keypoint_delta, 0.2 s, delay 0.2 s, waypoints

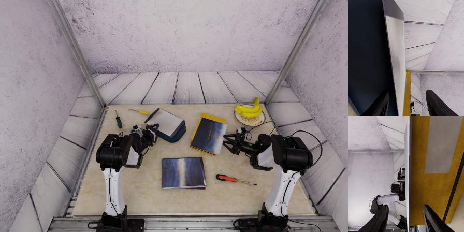R 261 787 520, -90 5 43, 4 100 -3, 50. L -111 795 606, 56 6 82, 5 -100 4, 49. Camera 880, -1 75 66, 100 2 0

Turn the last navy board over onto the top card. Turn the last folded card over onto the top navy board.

R498504501503504506503495508 L502509498497503504497512499
